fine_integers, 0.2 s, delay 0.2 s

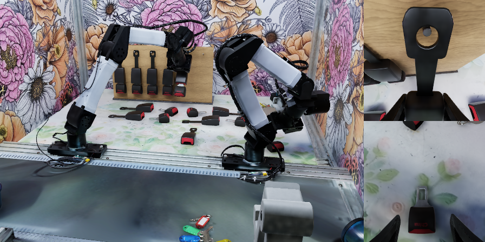R 147 -387 68, 56 26 -79, 42 -91 0, 67. L 509 14 184, 74 -5 -67, -7 -100 -1, 47. Camera -1079 -254 595, 91 16 -38, 17 -99 0
14682,-38706,6825,-27809,-6131,-9553,6730,50943,1417,18397,28507,-1081,12669,4695

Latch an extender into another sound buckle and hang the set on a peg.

14681,-38701,6822,-27827,-6135,-9545,6838,52944,1349,17656,27509,-968,14558,197
